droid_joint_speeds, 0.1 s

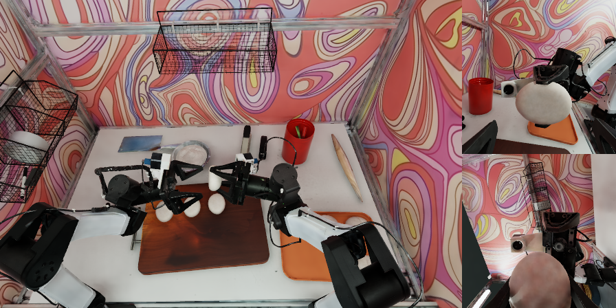R joints 25 88 41 56 -56 110, 295 -18 268, 17 98 9, -19 12 -97, 53. L joints -24 95 36 80 57 -28, 288 27 257, 14 -97 18, -98 -11 19, 98. Camera -100 -99 854, 63 5 -78, 4 -100 -4

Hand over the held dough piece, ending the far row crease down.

[0.00, 0.00, 0.00, 0.00, 0.00, 0.00, 0.88, -0.29, 0.11, 0.29, -0.30, -0.27, 0.16, 0.01]
